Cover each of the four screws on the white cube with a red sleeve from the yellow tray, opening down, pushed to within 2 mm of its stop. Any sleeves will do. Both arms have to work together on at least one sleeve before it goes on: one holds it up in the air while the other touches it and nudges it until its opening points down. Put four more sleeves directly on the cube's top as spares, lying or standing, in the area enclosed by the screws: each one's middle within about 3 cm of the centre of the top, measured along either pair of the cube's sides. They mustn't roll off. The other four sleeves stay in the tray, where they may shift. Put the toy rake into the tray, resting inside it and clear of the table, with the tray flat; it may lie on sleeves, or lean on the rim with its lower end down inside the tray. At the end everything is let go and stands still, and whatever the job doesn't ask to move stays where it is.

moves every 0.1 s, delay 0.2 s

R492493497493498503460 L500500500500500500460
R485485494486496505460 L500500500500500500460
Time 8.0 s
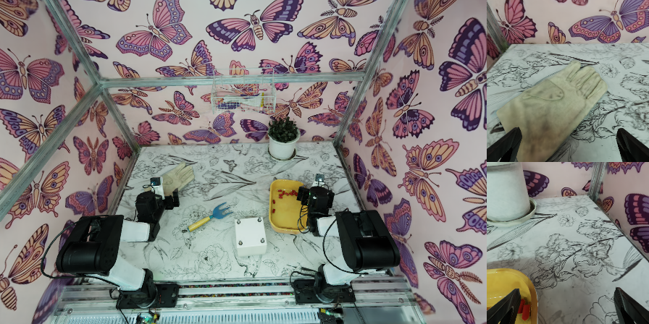C549 R576697379527541587596493473093 L413696378496537593600502504093

R476479492481494508460 L500500500500500500460
R469480490478494509470 L500500500500500500460
R466499481471494509473 L500500500500500500460
R466513474466495509488 L500500500500500500475
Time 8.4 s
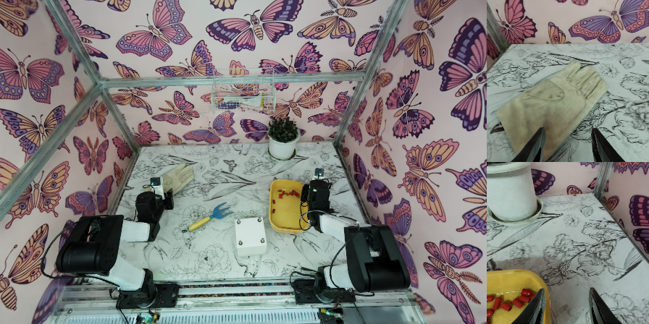C549 R570688379521550584598495479029 L413696378496537593600502504026

R467515471466497508500 L500500500500500500493
R467512471467498508500
R468513472468498507500
R472513473471499506500
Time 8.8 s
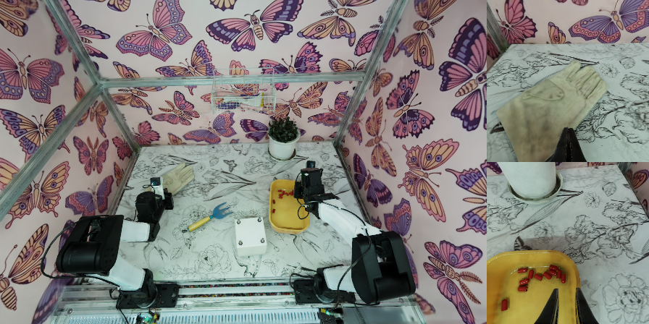C549 R559688375511573568599498487018 L413696378496538593600502504000

R479510476476500504500
R482506478480501503500
R485503482483501503500
R486501486486501503500
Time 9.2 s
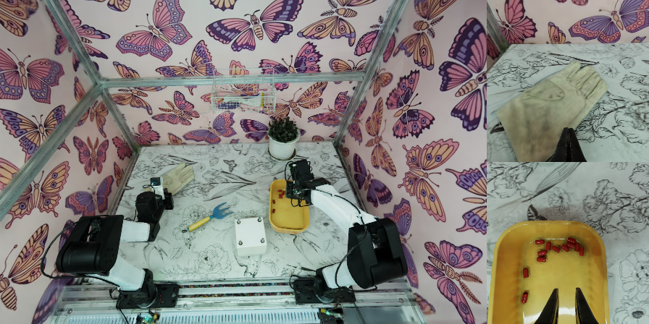C549 R552691369507587548599498489018 L413696378496538593600502504000

R488500489488501502500
R489500490490501502500
R491499492492501501500
R491498493493501501500
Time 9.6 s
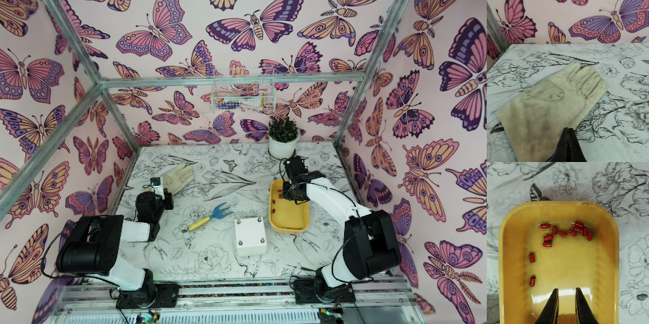C549 R548691367505592538599499490018 L413696378496538593600502504000

R491497494493501501500
R490497495493501501500
R493497495494501501500
R495497496496501501500
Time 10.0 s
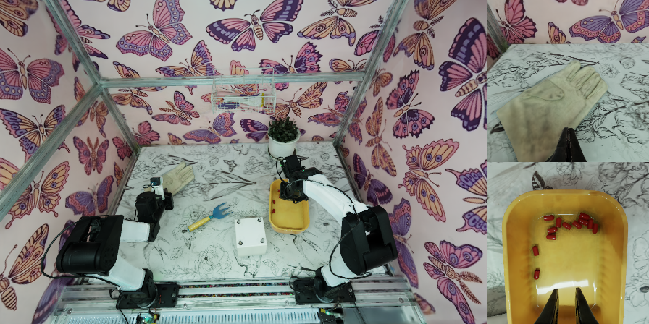C549 R546691365504594532599499490018 L413696378496538593600502504000

R498497496
R498497498
R498496499
R498496499
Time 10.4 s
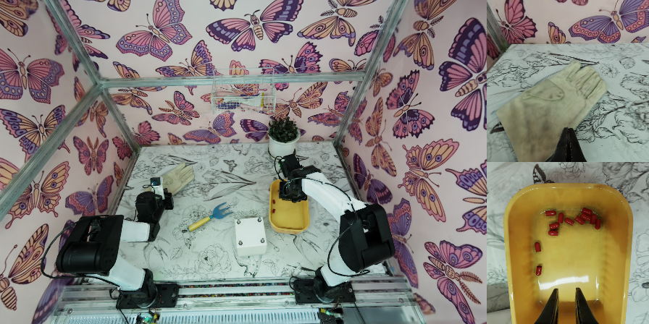C549 R545692364504595530599499489018 L413696378496538593600502504000

R498497500
R498499500
hold
hold
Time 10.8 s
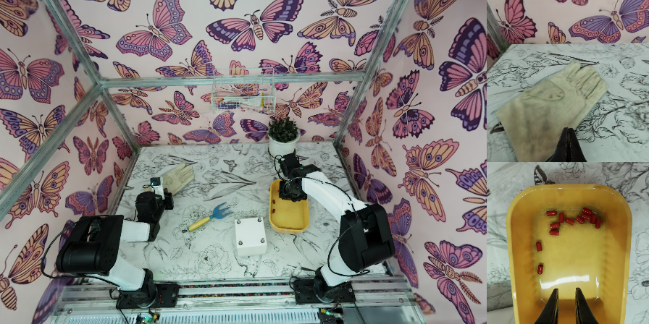C549 R545691364504595530599500489018 L413696378496538593600502504000

hold
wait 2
R497509511498501500509
R494519521495502501509
R493525526494502501505
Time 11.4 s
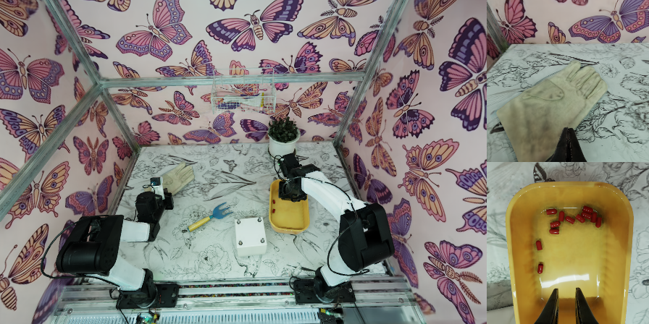C549 R544691365504596529599499488021 L413696378496538593600502504000

R493529526494503502500
R494526525495504502500
R495523525497504502500
R499516519498504502500
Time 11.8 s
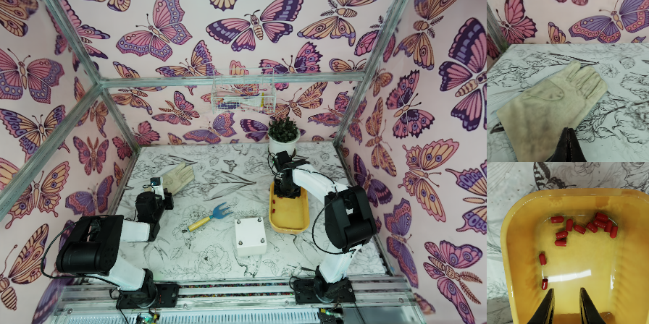C549 R541701372504598520599498488026 L413696378496538593600502504000

R502515512499503501500
R503514509499503501500
R503515508
R503515508
